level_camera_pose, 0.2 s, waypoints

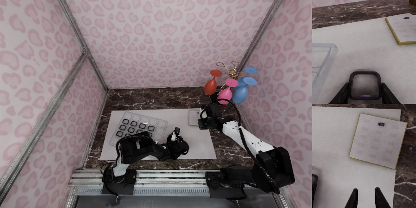R 263 777 414, -11 89 44, 99 7 11, 26. L 93 856 376, 19 46 87, 97 4 -24, 48. Camera 887, -4 79 61, 100 5 0
R566694353489589544599507511026 L523714344519546587597504476048

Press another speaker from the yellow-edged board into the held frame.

R567695356491584553599502515029 L523716343518545587598502478044
